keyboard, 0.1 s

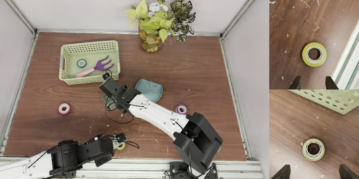R -84 713 256, -26 88 41, 86 1 51, 68. L -91 708 27, 40 90 18, 44 -2 -90, 35. Camera 777, 1 93 38, 100 -1 0

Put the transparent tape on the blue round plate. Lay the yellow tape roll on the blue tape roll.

R> x1 L> d2 f2
